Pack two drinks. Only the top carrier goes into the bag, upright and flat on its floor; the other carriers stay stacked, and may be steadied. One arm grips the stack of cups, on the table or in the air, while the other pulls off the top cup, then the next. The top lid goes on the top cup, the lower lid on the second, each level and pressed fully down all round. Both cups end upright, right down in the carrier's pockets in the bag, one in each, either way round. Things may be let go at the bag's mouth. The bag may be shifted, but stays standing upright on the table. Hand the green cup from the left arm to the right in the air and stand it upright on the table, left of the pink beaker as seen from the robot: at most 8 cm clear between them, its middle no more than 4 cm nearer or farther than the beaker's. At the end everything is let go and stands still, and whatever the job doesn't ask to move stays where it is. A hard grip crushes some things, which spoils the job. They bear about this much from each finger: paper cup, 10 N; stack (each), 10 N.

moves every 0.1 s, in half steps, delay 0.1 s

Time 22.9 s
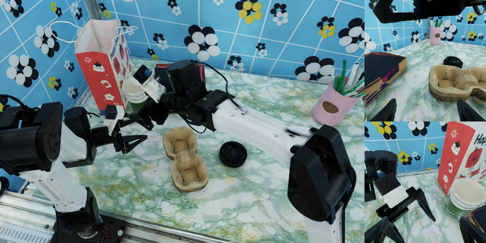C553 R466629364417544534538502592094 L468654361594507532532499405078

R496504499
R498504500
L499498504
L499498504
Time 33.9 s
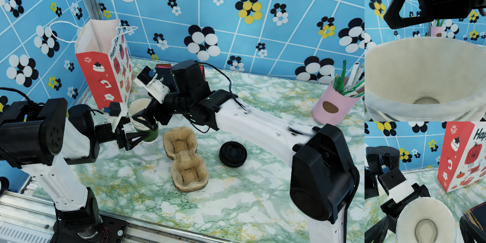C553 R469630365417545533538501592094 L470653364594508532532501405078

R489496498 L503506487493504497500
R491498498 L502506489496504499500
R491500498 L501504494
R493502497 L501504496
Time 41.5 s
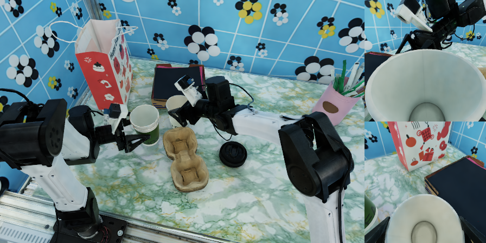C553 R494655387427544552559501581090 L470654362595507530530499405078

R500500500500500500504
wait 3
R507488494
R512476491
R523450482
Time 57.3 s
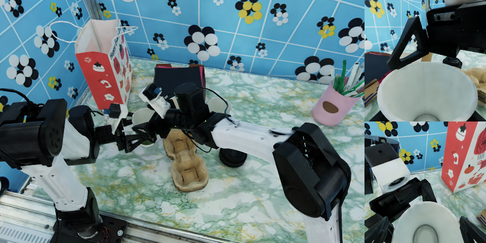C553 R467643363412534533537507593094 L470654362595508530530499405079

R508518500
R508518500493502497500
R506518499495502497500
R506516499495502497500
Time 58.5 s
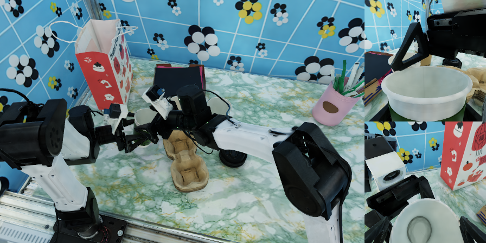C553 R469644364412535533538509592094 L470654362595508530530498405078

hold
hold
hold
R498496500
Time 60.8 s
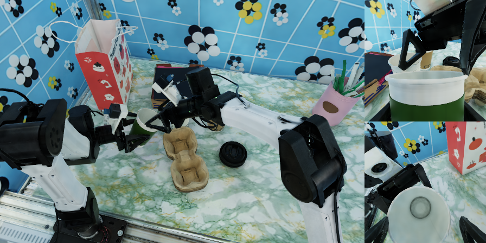C553 R476645366411545511529534590094 L470654362595508530530499405078

R485472497510494510500
R485472497510494510500
R485474497508494508500
R489480496508496506500
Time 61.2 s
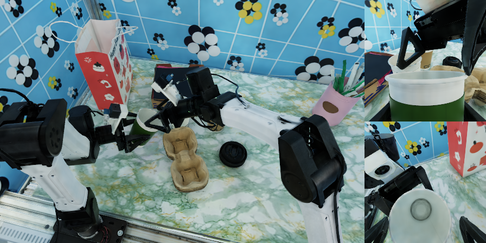C553 R474644366410543511526532591094 L470654362595508530530498405078

R494484499505498503500
R499488502
R500492502
R500492502
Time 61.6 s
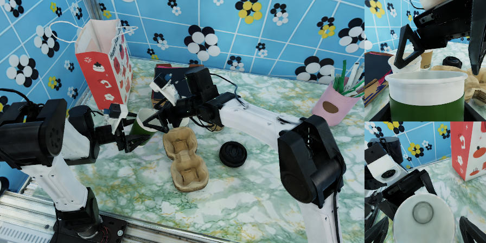C553 R473643365409541511525532592094 L470654362595508530530498405078

R500492502
R500492502
R500492502
R500492502
R500494502
R502496501
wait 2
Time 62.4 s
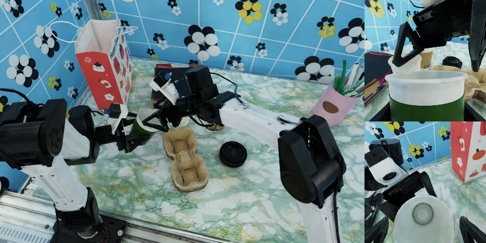C553 R473642365409541511525531592094 L470654362595508530530498405078

hold
hold
hold
hold
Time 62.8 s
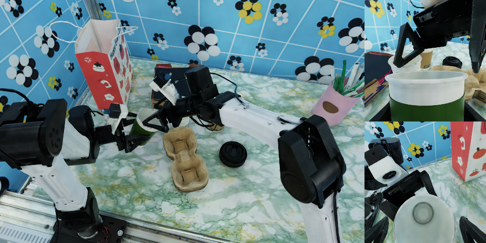C553 R473642365409541510525531592094 L470654362595508530530498405078

R498504500
R496508499
R493516497
R491522496
R489528496
R488536494
R491538496
R495536497
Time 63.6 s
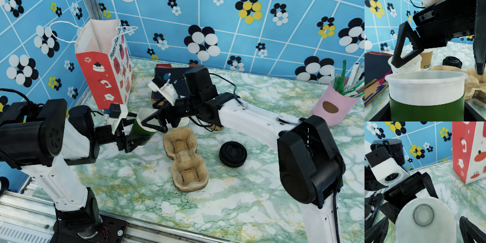C553 R472642365409540510524530592094 L470654362595508530530498405078

R496534499
R498536499
R498536499
R498536499495502497500
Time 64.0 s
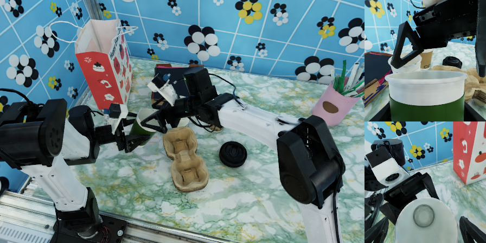C553 R472642365409540511524529593094 L470654362595508530530498405078

R498532499
R498524500
R500514500
R500504500
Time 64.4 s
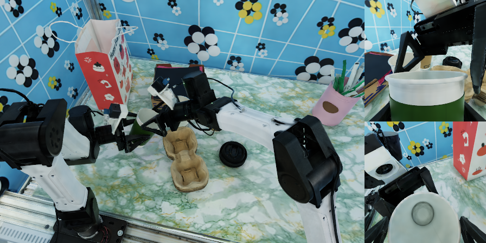C553 R472647365409541511525531592094 L470654362595508530530498405078

hold
hold
hold
hold
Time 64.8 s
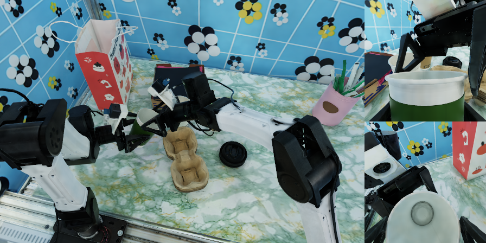C553 R472647365409541511525531592094 L470654362595508530530498405078

R500500500500500500495
R500500500500500500495
R500500500500500500495
R500500500500500500495
hold
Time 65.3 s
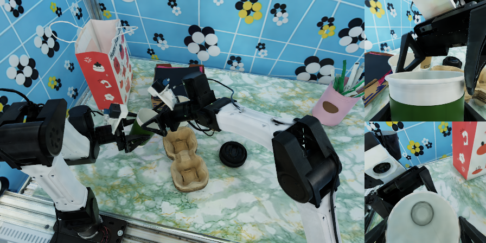C553 R472647365409541511525531592088 L470654362595508530530498405078

hold
hold
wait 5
L500500500500500500516
L500500500500500500516
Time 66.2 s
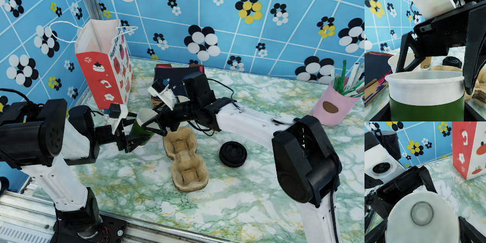C553 R472647365409541511525531592087 L470654362595508530530498405085

L500500500500500500509
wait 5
R507488503
R513476503
R527450508
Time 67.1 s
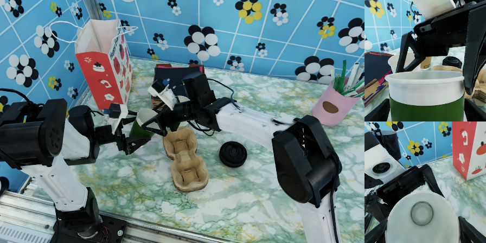C553 R472647365410541511525531592087 L470654362595508530530498405093

R540422511
R548386513
R558356519507498504500
R585348523507508503500
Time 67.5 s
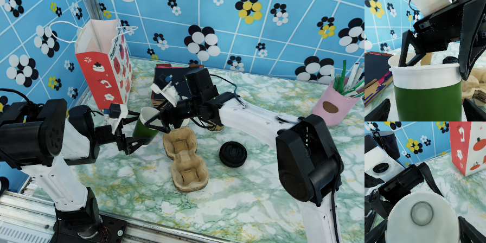C553 R476642367411544510527534590087 L470654362595508530530498405093

R606354523503518497500
R639392525498538490500 L505496513492498500500
R662422536494552483500 L510492526484496500500
R678450543491564478500 L525478554461492501500
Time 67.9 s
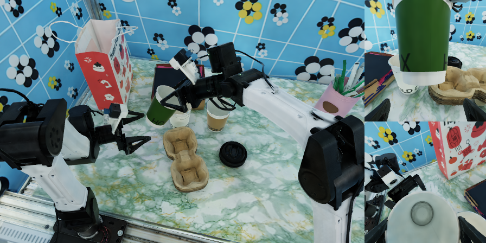C553 R494626373414545523540533586087 L471653363595508530530498405093

R683470548486570475500 L537468573441488501500
R686484549484574473500 L554452574421482506500
R685488548482574473500 L561452562402474510500
R689488545484576473500 L567462534389468517500
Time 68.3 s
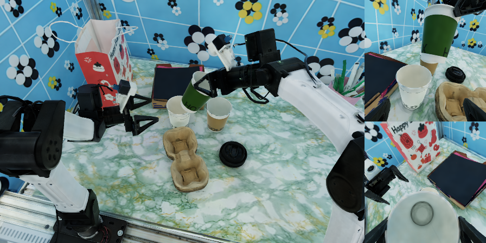C553 R521624383432557546570531564087 L480642375595515529531478408093

R690482542485576473500 L565472514384464523500
R691470544489576472500 L558492495382458531500
R689462545492576473500 L553506482383456537500
R689480545489576472500 L549520470389452544500
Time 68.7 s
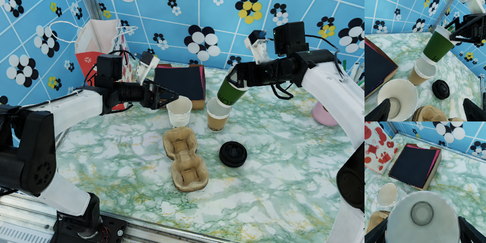C553 R549623391461568562592525531087 L494631377589538526545443431093

R689512545485576473500 L542530461394452549500
R688548543479576472500 L531550450403446559500
R687564537477574472500 L518566436409444568500
R685562535480574474500 L498578418421440578500
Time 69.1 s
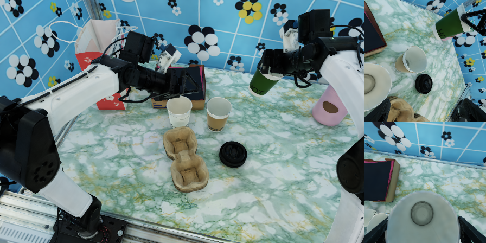C553 R576628400492576565599514495087 L507629370574565519567433467093

R684554533484574473500 L483580409435438585500
R651564523488560476500 L463588404451434591500
R620580511491548479500 L448592401462434595500
R575588497493532485500 L432590411478436593500
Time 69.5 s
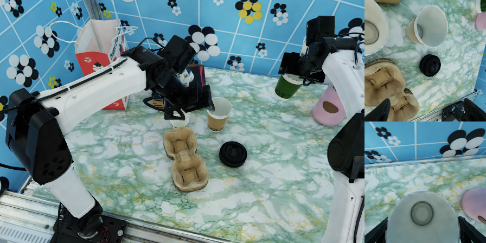C553 R600641405519581556594502465087 L511638354542590510591458498093

R546584502500520490500 L425582423494440590500
R528562506504512493500 L425560450505452575500
R523536509509508494500 L429538469512462559500
R522508515513506493500 L441520493511472540500
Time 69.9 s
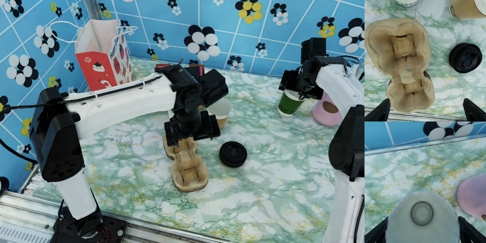C553 R603656404524582552592499460087 L507648341508599512598490516093

R519508510509506494500 L449512503509480529500
R516508498503506495500 L458512506505486523500
R513508493 L464512504505492521500
R511510487496504499500 L466512502503494520500
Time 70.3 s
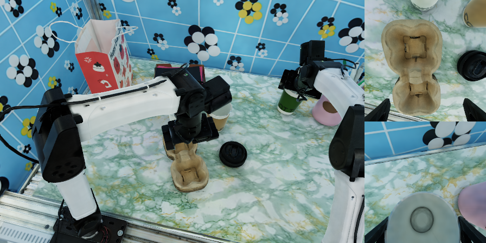C553 R604656407526578557591499459087 L505648342503599515597493523093

R509510486494504499500 L467512501503494520500
R509510484494504499500 L473512498500496516500
R509510484494504499500 L481508498501498512500
R509510484494502499500 L489504498499500506500
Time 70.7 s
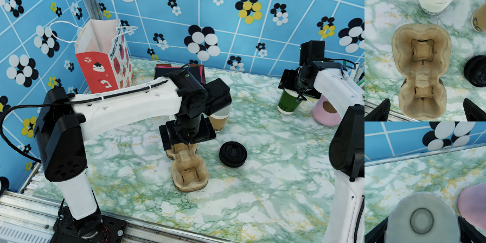C553 R604656407527578557591500458087 L501649342496599516597500525093

R509510484492502500500 L493502497
R507510486492502500500
R503510487492500500500
R501508487494500499500
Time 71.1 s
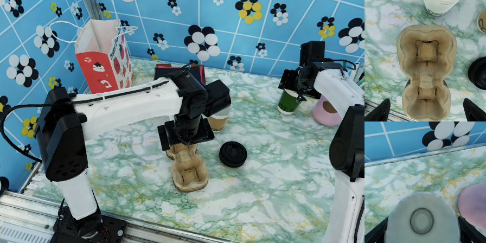C553 R604656407527578557591500458087 L500649342494598516597502526093

R502508489494500499500
R502508489494500499500
R502506489494500499500
R502506489494500499500
R502506491
R503506493
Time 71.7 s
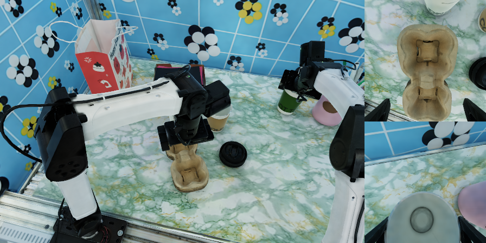C553 R604656406526578556591500458087 L500649342494598516597502526093

R503506495
R503504497
R504504499
R504504499
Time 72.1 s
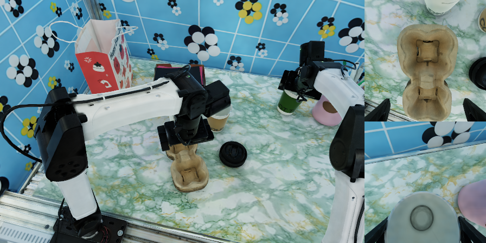C553 R604656405526579556591499458087 L500649342494598516597502526093

R504504501
R505504503
R505504503
R505502503
R505502503
R505502503
R505502503501500498508 L504512499
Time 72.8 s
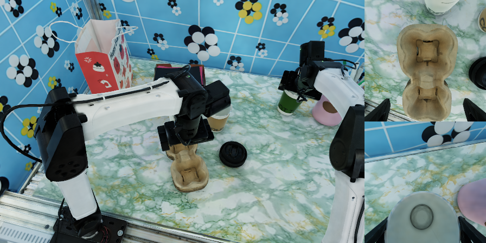C553 R604656405526579555591499458087 L500649342494599516597502526093

R503502503501502498508 L503524497
R502500508504502499505 L503542495
R493478522515498501500 L507550496
R485452522519498502500 L508546500
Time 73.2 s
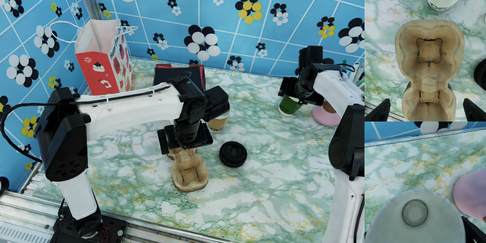C553 R606662401528583547590494457094 L499655341492599515597504525093

R483438516519498502500 L511538504503498495500
R482416502517498502500 L513522505503498495500
R477394491517498502500 L512510506
R479374452517498502500 L509504504
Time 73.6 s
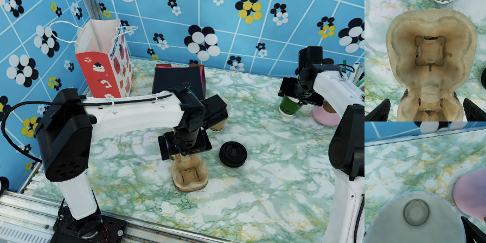C553 R606660400528584547590494457094 L500660341494599516597502525093

R479366419519498502500 L507504503
R484378395517498502500 L504504501
R490392396519498502500 L502504501
R493418424517498502500 L502504501
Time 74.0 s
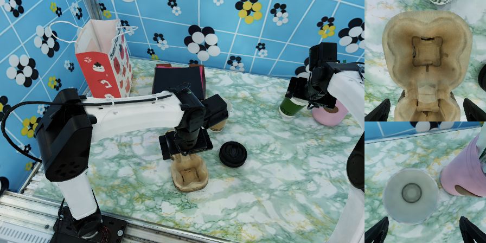C553 R604646384528583549590495457094 L500660341495599516597501525093

R494440448515498503500 L502504501
R494456483515498503500 L502504501
R493466497513498503500
R494466508513496503500
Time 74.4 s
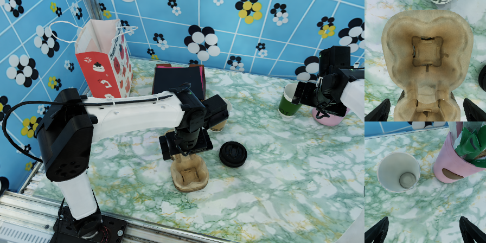C553 R604643376528583549590494457094 L500660341494599516597502525093

R492460510515496503500
R492460510515496503500
R492460510515498503500
R492464510515498503500
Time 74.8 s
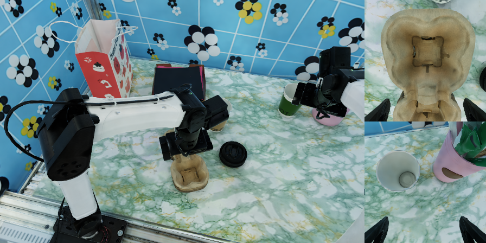C553 R604642376528582550590495457094 L500660341494599516597502525093

R494470510513498501500
R494482510509498502500
R496496507
R497504503
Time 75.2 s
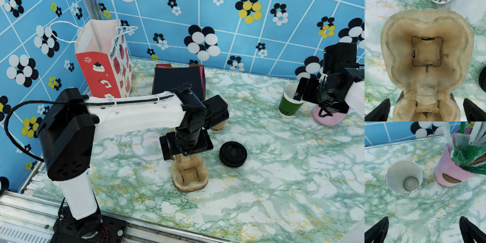C553 R603638377527579555591498458094 L501660341494599516597502525093

R499504502
R500504500
R502504500
R500504500
R500504500
R500504500
R502504500
R500504500
R500504500
R500504500 L498506500
R502504500 L498512500
R500504500 L498520500
L496530499
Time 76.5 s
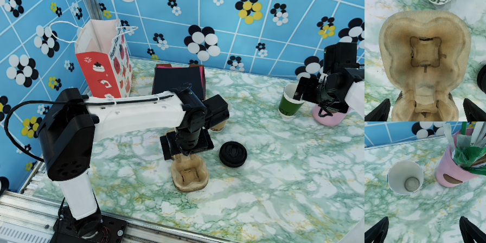C553 R603638377527579555591499458094 L502660342496599517597500525093

L493536497
L491536498
L491526498
L491518498
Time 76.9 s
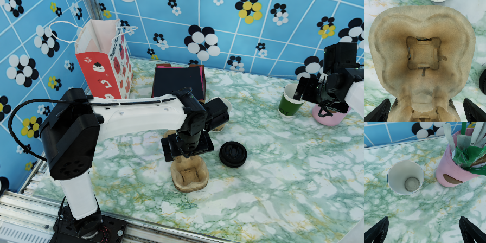C553 R603638377527579555591499458094 L502664342495599517597500525093

L491514496
L489512496
L488514494
L488514494
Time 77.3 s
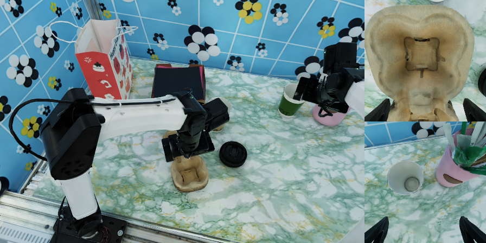C553 R603638377527579555591499458094 L502664342496598517597500525093

L489510496
L494504499
hold
hold
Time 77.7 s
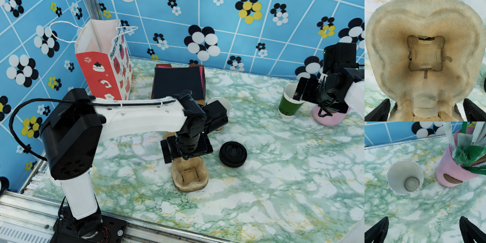C553 R603638377527579555591498458094 L501665341494599516597501525093

hold
L498502500500500500492
L500500500500500500492
L500500500500500500484
L500498500502500500484
L500498500500500500484
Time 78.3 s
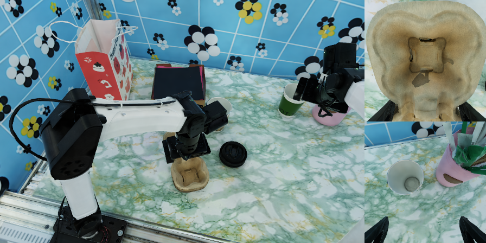C553 R603638377527579555591498458094 L501666341494599516597502525080

L500498500500500500484
L500500500500500500492
L500500500500500500492
L500486500500500500492
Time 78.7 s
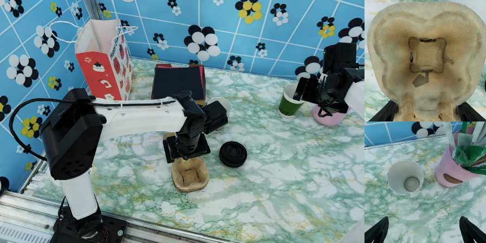C553 R603638377527579555591498458094 L501666341494599516597501525079

L500472500
L500440500
L500408500
L491376512506502499490
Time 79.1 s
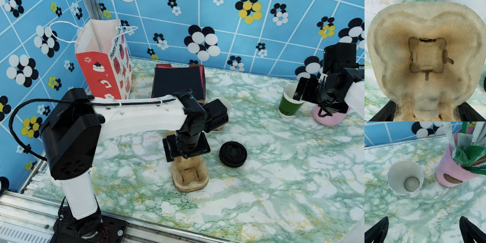C553 R603638377527579555591498458094 L502661342494599516597502526079

L473358518508504500490
L440356545515512503490
L410358572524518505490
L390366591530522507490
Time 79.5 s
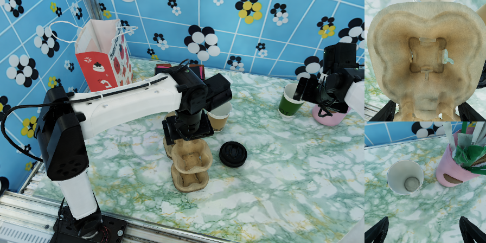C553 R603638377527579555591498458094 L499642349498598522597497523079

L391368595535526508490
L401370597539530507490
L406370598538534506490
L408368599540534505490
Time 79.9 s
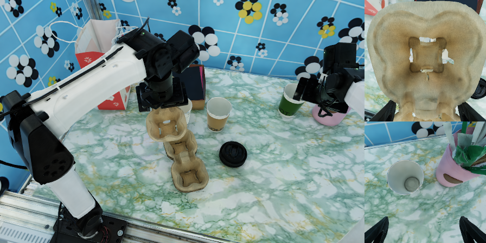C553 R603638377527579555591498458094 L482624365498593536599497514079

L410364599540536505490
L414364598542536505490
L422364596542538503490
L428370599540538503490
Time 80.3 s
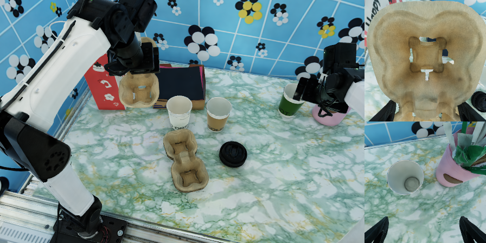C553 R603638377527579555591498458094 L465605381501585553600497503079

L436376605538540504490
L435398609538534504490
L431416608538528504490
L431442608537516502490
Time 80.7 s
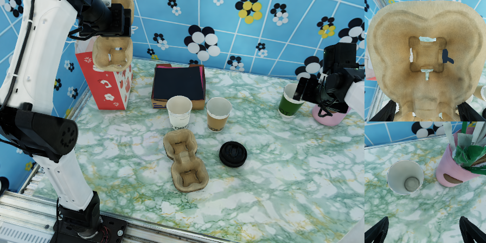C553 R603638377527579555591498458094 L450590398504575566600500494078

L431446619541508501490
L432458624543500498490
L430460631545494498490
L443480620536494498490
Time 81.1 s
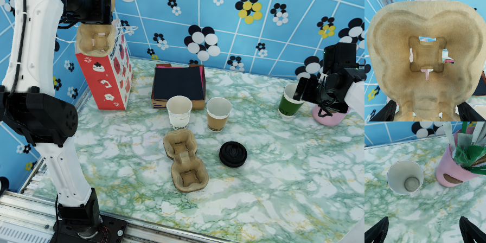C553 R603638377527579555591498458094 L436590414501568573600501498078

L457498608528498498490
L477502585522502499490
L486500565518504500490
L495480542518506500490
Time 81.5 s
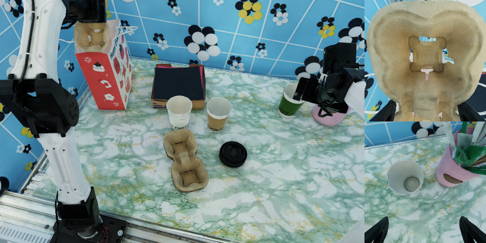C553 R603638377527579555591498458094 L430598426498566575600501501078

L499470529518506498490
L500470525518506498490
L499468523518504498490
L501470520516504498490
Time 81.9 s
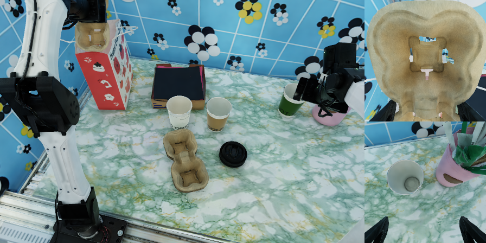C553 R603638377527579555591498458094 L430598428499565576600501501078

L500470518516504498490
L499474515514504499490
L500480510510502500490
L501488506
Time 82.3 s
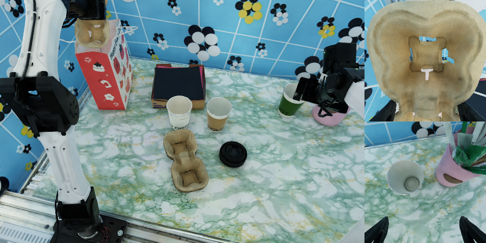C553 R603638377527579555591498458094 L429595430500560580600500499078

L502494501
L501496498
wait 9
L500512498494500499490
L500528498486500501490
